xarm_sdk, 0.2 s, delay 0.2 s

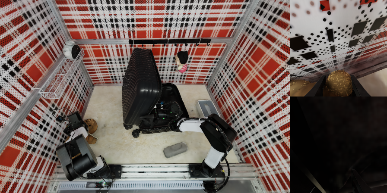R 245 78 274, -8 98 17, 99 10 -10, 45. L 242 568 117, 26 79 -56, 95 -32 -1, 40. Camera -121 55 878, 64 0 -77, -1 -100 -1
right.set_servo_cartesian([245.2, 78.3, 273.9, -29.5, -78.8, -55.1])
right.set_gripper_position(420)
left.set_servo_cartesian([241.7, 567.7, 116.5, -179.3, -55.9, 70.7])
left.set_gripper_position(371)

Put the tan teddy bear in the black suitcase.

right.set_servo_cartesian([236.3, 76.2, 289.6, -5.8, -78.2, -77.2])
right.set_gripper_position(411)
left.set_servo_cartesian([238.8, 564.9, 110.8, -178.9, -54.2, 70.5])
left.set_gripper_position(0)
